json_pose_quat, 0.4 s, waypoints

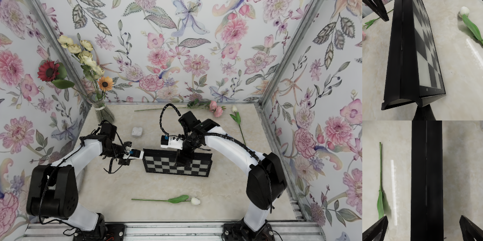R 281 -13 161, 1 49 -87, 100 -9 -4, 94. L 290 153 127, 7 -78 -62, -92 18 -34, 0. Camera -104 -22 883, 63 -1 -78, -1 -100 1
{"right": {"position": [0.281, -0.013, 0.161], "rotation": [0.183, -0.716, -0.650, -0.174], "gripper": 0.094}, "left": {"position": [0.290, 0.153, 0.127], "rotation": [0.215, 0.514, -0.738, 0.381], "gripper": 0.000}}

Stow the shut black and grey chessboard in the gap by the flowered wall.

{"right": {"position": [0.282, -0.013, 0.132], "rotation": [0.192, -0.716, -0.648, -0.173], "gripper": 0.095}, "left": {"position": [0.290, 0.154, 0.127]}}
